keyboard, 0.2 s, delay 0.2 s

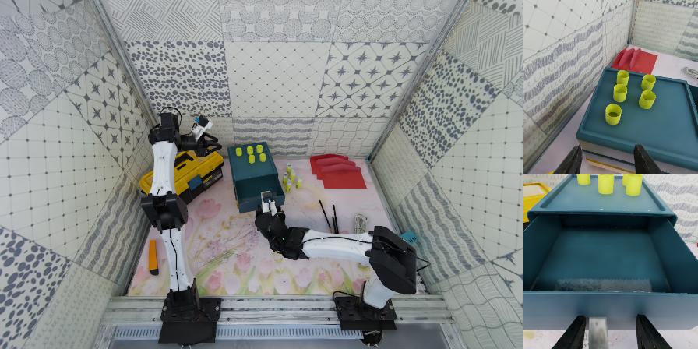R 18 712 422, -20 36 91, 97 -2 22, 40. L -180 590 644, 83 38 40, 45 -3 -89, 41. Camera 901, 0 77 63, 100 0 0

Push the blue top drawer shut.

R> a4 f1 w19 x1
